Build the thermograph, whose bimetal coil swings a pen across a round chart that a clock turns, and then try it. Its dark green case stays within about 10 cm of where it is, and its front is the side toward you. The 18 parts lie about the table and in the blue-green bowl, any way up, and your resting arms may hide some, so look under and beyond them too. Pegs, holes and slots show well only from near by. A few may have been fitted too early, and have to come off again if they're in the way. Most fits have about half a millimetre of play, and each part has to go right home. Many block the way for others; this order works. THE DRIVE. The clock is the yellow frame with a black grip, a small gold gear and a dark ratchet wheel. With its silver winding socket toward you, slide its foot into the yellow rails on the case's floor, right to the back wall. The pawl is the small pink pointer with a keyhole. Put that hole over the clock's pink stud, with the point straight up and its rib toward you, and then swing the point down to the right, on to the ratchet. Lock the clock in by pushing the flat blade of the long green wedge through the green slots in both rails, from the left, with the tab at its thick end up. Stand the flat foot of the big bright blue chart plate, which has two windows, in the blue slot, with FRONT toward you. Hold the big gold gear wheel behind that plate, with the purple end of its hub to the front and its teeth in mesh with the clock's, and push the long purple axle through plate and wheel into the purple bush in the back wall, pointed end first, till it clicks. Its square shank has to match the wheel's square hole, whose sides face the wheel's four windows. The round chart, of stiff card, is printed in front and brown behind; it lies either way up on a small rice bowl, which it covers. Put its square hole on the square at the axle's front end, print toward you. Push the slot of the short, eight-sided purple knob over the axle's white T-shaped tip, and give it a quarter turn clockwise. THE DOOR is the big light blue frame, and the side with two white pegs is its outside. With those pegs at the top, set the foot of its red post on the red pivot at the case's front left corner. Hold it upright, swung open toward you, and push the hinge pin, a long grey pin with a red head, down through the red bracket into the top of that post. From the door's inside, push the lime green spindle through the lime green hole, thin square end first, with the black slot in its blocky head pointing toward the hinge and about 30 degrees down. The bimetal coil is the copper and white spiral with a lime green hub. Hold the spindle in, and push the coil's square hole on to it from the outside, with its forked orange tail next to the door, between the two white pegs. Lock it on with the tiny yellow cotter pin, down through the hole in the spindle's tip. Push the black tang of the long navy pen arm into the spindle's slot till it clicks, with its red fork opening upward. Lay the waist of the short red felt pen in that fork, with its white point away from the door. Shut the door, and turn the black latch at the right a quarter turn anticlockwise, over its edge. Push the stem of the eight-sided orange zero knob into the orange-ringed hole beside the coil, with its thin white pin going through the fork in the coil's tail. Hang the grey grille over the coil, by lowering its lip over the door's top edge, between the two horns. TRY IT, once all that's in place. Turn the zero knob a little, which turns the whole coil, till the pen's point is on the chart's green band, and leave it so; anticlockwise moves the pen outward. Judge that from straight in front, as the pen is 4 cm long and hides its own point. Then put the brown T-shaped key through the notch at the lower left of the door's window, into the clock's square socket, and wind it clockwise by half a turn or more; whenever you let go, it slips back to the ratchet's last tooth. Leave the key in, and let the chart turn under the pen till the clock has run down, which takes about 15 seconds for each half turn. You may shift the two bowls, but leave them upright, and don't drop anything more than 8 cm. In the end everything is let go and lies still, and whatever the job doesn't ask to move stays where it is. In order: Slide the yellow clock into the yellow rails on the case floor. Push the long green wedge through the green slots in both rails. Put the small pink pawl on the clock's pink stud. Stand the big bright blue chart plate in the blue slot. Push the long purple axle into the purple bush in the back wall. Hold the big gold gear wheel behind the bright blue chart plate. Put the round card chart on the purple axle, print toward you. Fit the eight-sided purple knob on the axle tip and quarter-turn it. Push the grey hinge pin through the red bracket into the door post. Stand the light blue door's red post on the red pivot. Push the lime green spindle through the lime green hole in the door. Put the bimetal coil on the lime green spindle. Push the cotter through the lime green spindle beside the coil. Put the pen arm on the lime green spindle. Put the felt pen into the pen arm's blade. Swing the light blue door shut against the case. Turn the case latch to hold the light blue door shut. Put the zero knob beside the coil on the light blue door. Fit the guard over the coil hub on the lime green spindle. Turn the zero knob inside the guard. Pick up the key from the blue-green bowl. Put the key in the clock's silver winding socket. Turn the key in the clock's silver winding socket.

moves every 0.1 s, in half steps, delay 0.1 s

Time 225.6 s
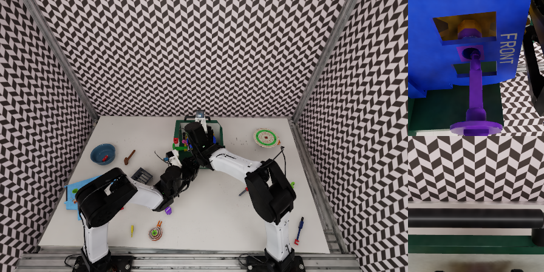C550 R495668403499535594600498501042 L495680374551507586514401499009

L500508506
L500508506
L501506504
L501506502
L502506499
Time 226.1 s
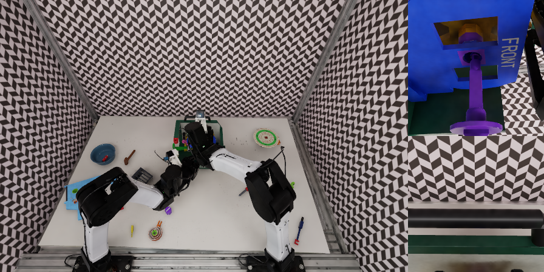C550 R495668403499535594600498501042 L495680375551507586514401499009

L502506499
L502504499
hold
hold
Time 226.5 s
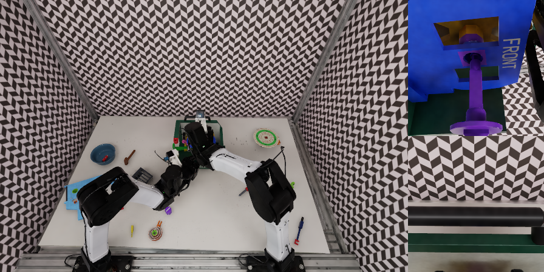C550 R495668403499536593600498501042 L495681375551507586514401499009

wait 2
L501502502
L501502504
L501502504
L500502506
L500502506
L499502508
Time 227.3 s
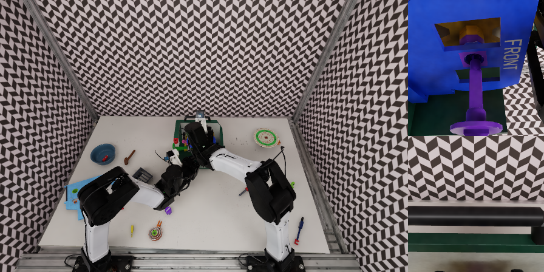C550 R495668403499536593600498501042 L495681375550507586514401499009

L499502508
L499502508
L499502508
L499502508
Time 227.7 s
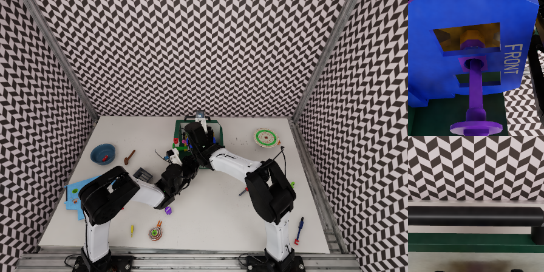C550 R495668403499536593600498501042 L495681376550507586514401499009

L501502510
L502502509
L501502510
L500502506
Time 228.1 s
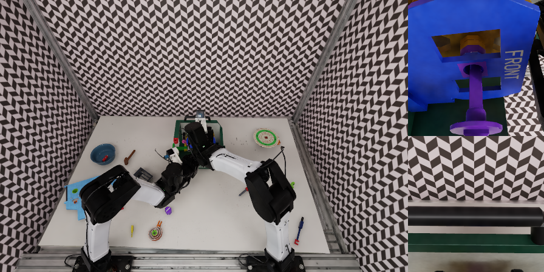C550 R495668403499536593600498501042 L495681378550506586514401499009

L501502504
L500502503
L500502503
L500502503
L500502503
hold
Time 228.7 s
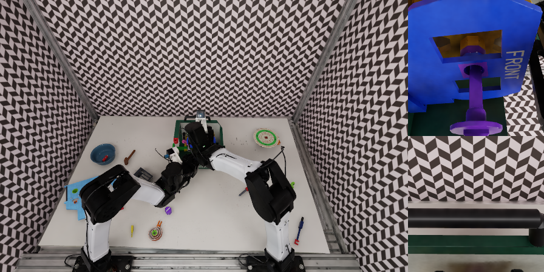C550 R495668403500536593600498501042 L495681378551506586514401499009

hold
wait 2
L497510503497500503491
L494516505495500504491
L494522508494498505491
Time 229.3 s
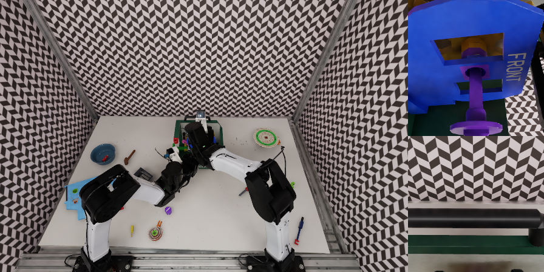C550 R495668403500536593600498501042 L495681379551507586514401499009

L492526509492498507491
L494524508494498505491
L494524508494498505491
L495524510494498505491
